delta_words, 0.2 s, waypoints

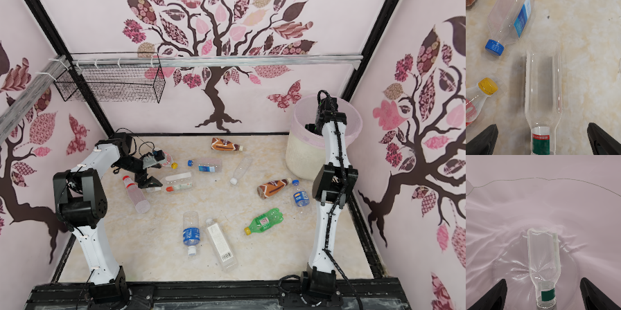R 370 735 705, 15 86 48, 98 -8 -18, 73. L -314 782 534, 59 80 14, 24 -1 -97, 89. Camera 887, 0 77 63, 100 1 0

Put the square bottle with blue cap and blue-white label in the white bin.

R down 6 near 1 tipnear 1 open 1 L tipaway 0
